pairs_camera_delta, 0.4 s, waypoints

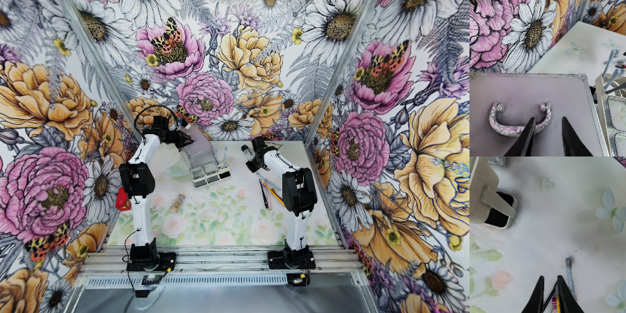R 96 58 992, -22 30 93, 77 -52 36, 18. L -255 -95 1004, 70 2 71, 55 62 -56, 34. Camera 902, 0 -65 -76

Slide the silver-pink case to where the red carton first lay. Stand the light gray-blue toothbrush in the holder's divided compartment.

R: position x=+42 y=+22 z=+10 rotation rx=-15.7 ry=+4.5 rz=-9.7 grip=-1 | L: position x=-3 y=-4 z=-2 rotation rx=+0.5 ry=-0.5 rz=-0.3 grip=+1
